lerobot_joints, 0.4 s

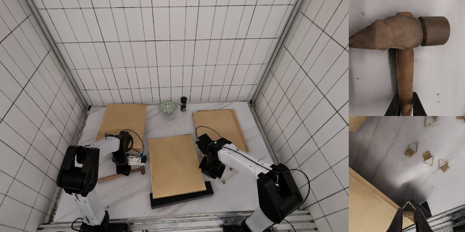R joints 32 94 64 -61 -1 61, 235 -160 81, -2 -1 -100, -49 -87 1, 20. L joints -8 106 61 -53 4 65, 268 255 15, -15 -5 -99, -94 -29 16, 15. Camera -113 1 919, 65 1 -76, 2 -100 0
{"right_j1.pos": 32.0, "right_j2.pos": 94.1, "right_j3.pos": 64.2, "right_j4.pos": -61.3, "right_j5.pos": -0.6, "right_j6.pos": 61.1, "right_grip.pos": 21, "left_j1.pos": -7.8, "left_j2.pos": 105.8, "left_j3.pos": 60.8, "left_j4.pos": -53.4, "left_j5.pos": 3.6, "left_j6.pos": 64.5, "left_grip.pos": 17}

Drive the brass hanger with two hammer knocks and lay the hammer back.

{"right_j1.pos": 43.6, "right_j2.pos": 95.2, "right_j3.pos": 69.2, "right_j4.pos": -64.0, "right_j5.pos": -1.0, "right_j6.pos": 68.6, "right_grip.pos": 15, "left_j1.pos": -7.8, "left_j2.pos": 105.8, "left_j3.pos": 60.8, "left_j4.pos": -53.4, "left_j5.pos": 3.6, "left_j6.pos": 64.5, "left_grip.pos": 0}
